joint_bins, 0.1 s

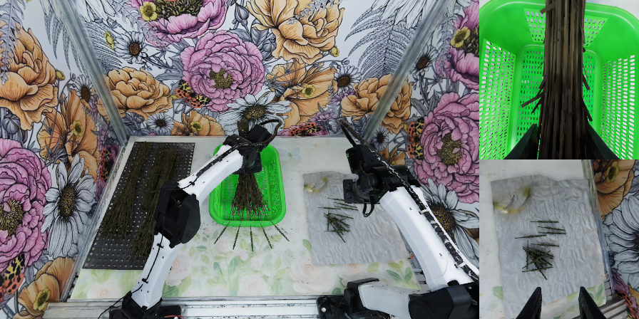R joints 6 70 71 -69 23 10, 264 -341 226, 40 -35 -85, -22 -93 28, 37. L joints -40 132 129 -61 -15 -38, 448 -13 146, 48 -7 -87, 1 -100 8, 47. Camera -134 60 865, 65 -5 -76, -6 -100 2

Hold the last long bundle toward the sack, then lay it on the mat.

129 128 130 126 128 127 104 127 127 128 125 122 113 8
